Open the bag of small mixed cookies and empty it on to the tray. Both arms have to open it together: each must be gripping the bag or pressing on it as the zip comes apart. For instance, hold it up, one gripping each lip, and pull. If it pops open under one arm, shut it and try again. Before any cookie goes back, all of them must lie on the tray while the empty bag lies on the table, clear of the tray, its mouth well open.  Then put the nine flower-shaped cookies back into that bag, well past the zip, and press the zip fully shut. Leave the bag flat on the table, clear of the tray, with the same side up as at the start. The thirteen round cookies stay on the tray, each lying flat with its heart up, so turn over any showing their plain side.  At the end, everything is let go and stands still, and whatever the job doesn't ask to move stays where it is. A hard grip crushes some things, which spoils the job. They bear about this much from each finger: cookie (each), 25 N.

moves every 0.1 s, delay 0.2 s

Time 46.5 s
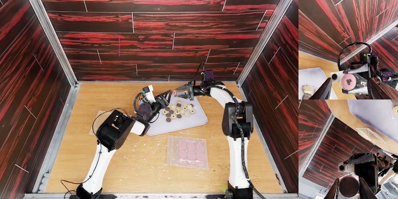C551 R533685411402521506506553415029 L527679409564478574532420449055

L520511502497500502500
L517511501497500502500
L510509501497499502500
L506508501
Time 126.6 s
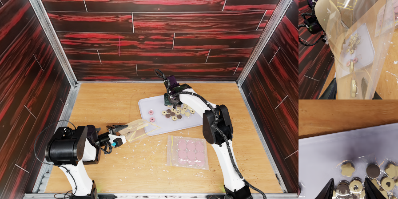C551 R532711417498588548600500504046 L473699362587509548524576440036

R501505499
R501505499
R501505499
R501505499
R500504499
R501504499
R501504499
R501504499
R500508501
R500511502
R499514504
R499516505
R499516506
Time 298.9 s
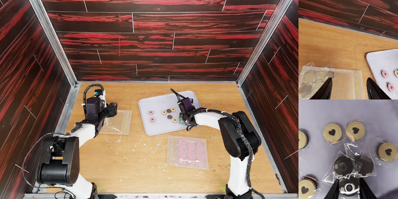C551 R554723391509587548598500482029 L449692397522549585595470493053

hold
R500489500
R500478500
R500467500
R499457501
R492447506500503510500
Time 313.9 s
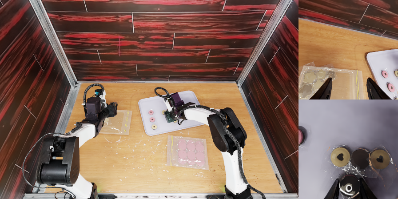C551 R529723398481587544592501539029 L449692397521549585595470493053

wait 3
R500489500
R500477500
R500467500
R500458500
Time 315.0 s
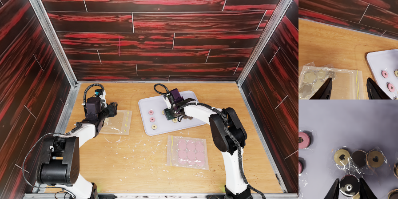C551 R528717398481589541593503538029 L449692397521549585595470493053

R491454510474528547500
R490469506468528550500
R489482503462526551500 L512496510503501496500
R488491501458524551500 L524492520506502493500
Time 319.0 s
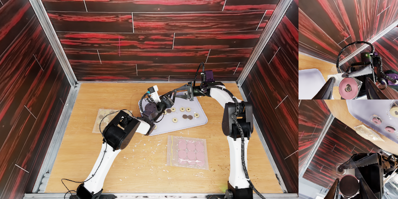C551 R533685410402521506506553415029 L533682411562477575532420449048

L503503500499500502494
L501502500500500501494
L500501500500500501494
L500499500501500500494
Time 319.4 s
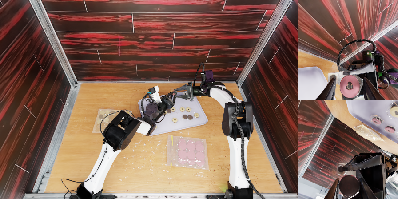C551 R533685410402521506506553415029 L534683411563480575533419451040

L500499500500500500494
L500499500500500500494
L500499500500500500494
L499500500500500500494
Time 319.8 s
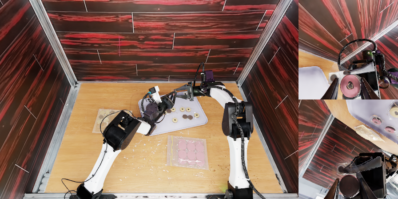C551 R533685410402521506506553415029 L534683411563480575533420451032

L499500500500500500494
L499500500500500500495
L499500500500500500507
hold
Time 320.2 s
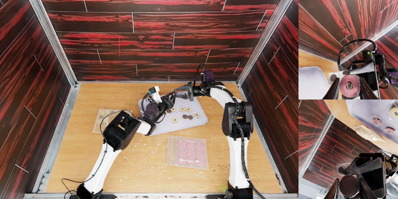C551 R533685411402521506506553415029 L534683411563480575533420451029

hold
hold
hold
R500499500500500500518
R500499500500500500518
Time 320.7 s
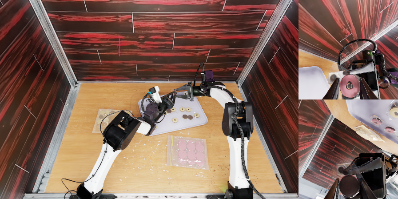C551 R533685411402521506506553415029 L534683411563480575533420451029

R500499500500500500511
hold
hold
hold
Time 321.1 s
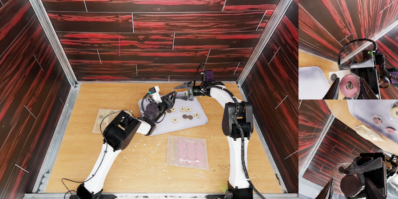C551 R533685411402521506506553415046 L534683411563480575533420451029

R506502500
R511503502
R524507505 L493498498
R534514507 L486496496
R527526503503498498500 L488501499499499507500
R514541495505497494500 L492497503501498512500
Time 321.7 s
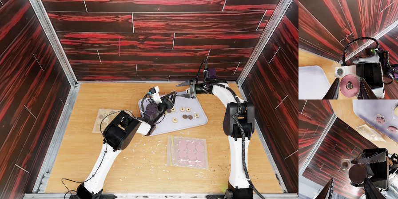C551 R536681412403521508506556417046 L534684411563480575533419451029

R500550485517493487500 L494502507500497527500
R494551484531490480500 L495514507498497540500
R494548483542486474500 L490528501495500552500
R496538484550482470500 L483541495493502558500
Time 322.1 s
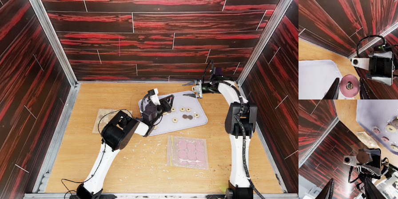C551 R545683414404524511508566425046 L532691411563492577545422456029

R500530486556478469500 L474546485491507561500
R504529487557475467500 L467547477489511562500
R507534486554471466500 L462539470489514557500
R510537486552469465500 L460531466489516552500
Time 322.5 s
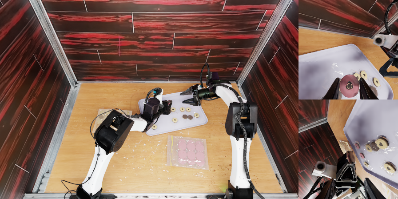C551 R544694408412545512539585466046 L528705409559534573579457457029

R512538485549465464500 L467520472492514539500
R514537483547463463500 L474514479494511529500
R517533483545460463500 L483511489497507517500
R519531482543458462500 L490509497500503509500
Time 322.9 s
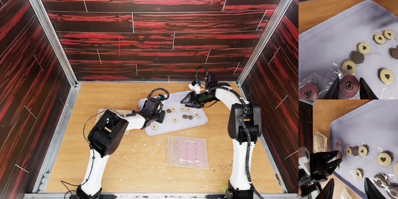C551 R547701404424563515564575515046 L519717400546565561585489448029

R520528484537459464500 L494505502502501504500
R520526485533461466500 L496507503
R516522489524469473500 L496507503
R512520490516476479500 L497506503
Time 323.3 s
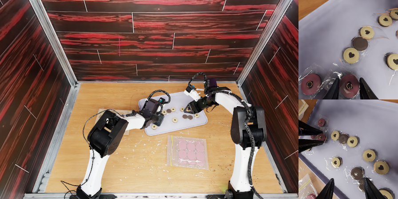C551 R553707397443580520566529569046 L516722396540573556582499442029

R507515494509485486500 L497504503501498500514
R503514495504491491500 L497502504501498500513
R500512494501495494500 L497502504501498500508
R498511493499497496500 L497502503
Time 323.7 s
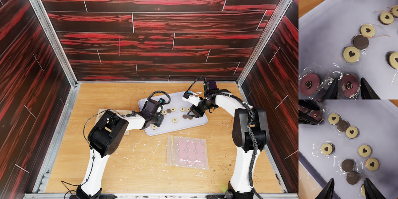C551 R557710396454586524552504585046 L515723396540573556581500442038

R498511493499498497500 L497502503
R497511492498498498500 L497502502
R498509494 L498492501
R499505497 L499481500
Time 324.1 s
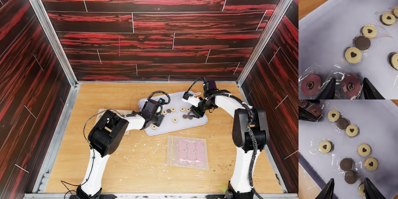C551 R557711396456587524550501587046 L515723397540572557582500443042

R500504498 L500471499
R500504499 L501461500
R500503499 L485444507502496496512
R500503499 L469431513504492492512
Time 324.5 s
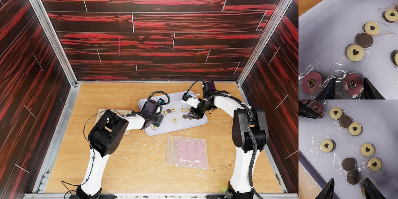C551 R556712395457587523549501587046 L514723396538574556582501443042

R500503499 L432422518506483486507
R500503499 L403423516506476481500
R500503499 L387446504506472478500
R500502499 L388463497509472476500
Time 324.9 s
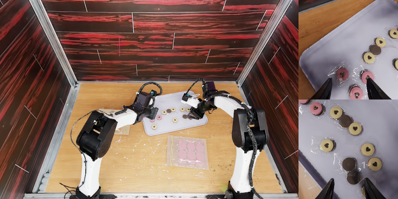C551 R556712395457587523549501587046 L505710401536570561587499450053

R500502499 L408472486511477477500
R500502499 L424470483513481479500
R500502499 L454462489515488483500
R500502499 L474458494515493487500
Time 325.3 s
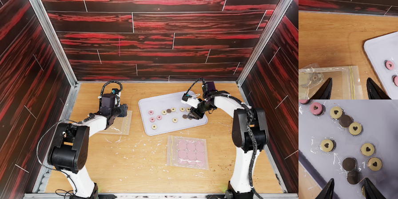C551 R556712395457587523549501587046 L458702399521563575598482488053

R500502499 L493464501513498491500
L504474501509501494500
L507480501506503496500
L506482500505503497500
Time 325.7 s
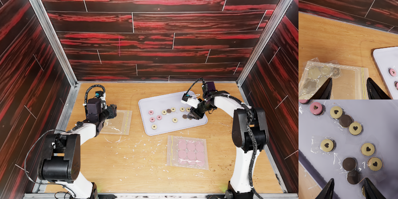C551 R556712394457587523549502587046 L447697397518553583596473497053

L506483500504503497500
L505483500504502497500
L504485500504502498500
L503489500503501499500
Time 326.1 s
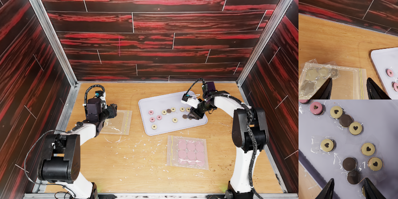C551 R556712394457587523549502587046 L448695397519552583596472495053

L502495501
hold
hold
hold
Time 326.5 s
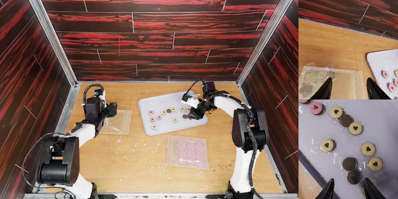C551 R556712394457587523549502587046 L449692397521549585595470493053

R489509506
R477516513
R479519513
R486515514
R497507514505503500500
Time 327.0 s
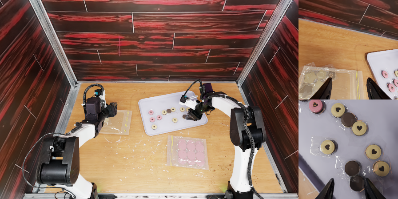C551 R553717394456588519547505588046 L449692397521549585595470493053

R501507514505503500500
R503509510504503500500
R504510507502503499500
R504506506502503499500
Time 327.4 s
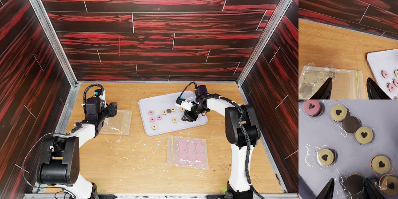C551 R550722396456587520547504588046 L449692397521549585595470493053

R503501507502502499500
R504501506501502499495
R504501505501502499495
R504501505501502499494
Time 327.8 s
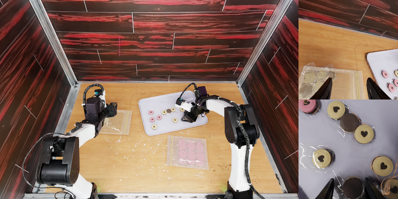C551 R550723396456587521547503588045 L449692397521549585595470493053

R504501504501502499494
R504501503501502499494
R503501502500502500494
R502501501500501500494
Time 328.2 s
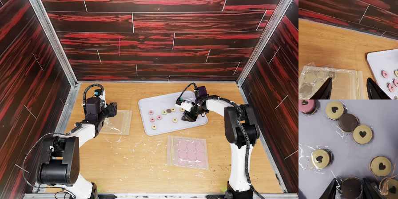C551 R550723397456587522547502588037 L449692397521549585595470493053

R501501500500501500494
R500501500499500500494
R500501499499500500494
R500501499499500500495
